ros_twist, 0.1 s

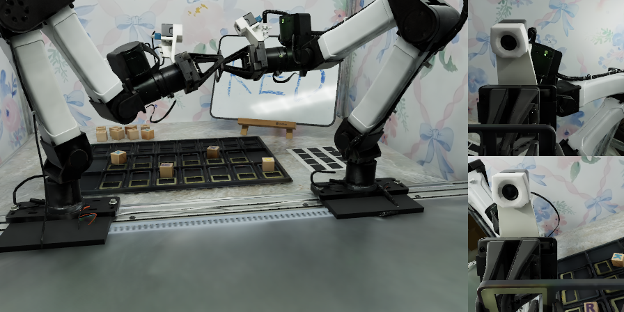R 177 -34 271, -4 100 -6, 91 1 -40, 11. L 142 -14 284, 15 -93 33, -92 -1 40, 12. Camera -756 90 373, 93 -15 -32, -16 -99 0

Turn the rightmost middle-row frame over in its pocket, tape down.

right_twist: {linear: {x: -0.019, y: 0.002, z: 0.007}, angular: {x: 0.00, y: 0.02, z: 0.07}}
right_gripper: {position: 0.000}
left_twist: {linear: {x: 0.015, y: 0.000, z: -0.003}, angular: {x: 0.02, y: -0.03, z: 0.07}}
left_gripper: {position: 0.000}
